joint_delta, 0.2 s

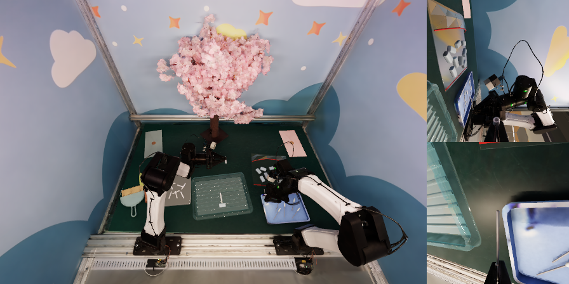R joints 16 73 43 -56 -21 23, 181 -192 68, -3 36 -93, -11 -93 -35, 4. L joints -19 122 56 67 71 -91, 366 11 139, 0 -100 0, 2 0 100, 4. Camera -128 66 883, 63 0 -77, 0 -100 0

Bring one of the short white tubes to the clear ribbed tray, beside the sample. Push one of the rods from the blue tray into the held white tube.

R480558505649249502497 L500500500500500500497
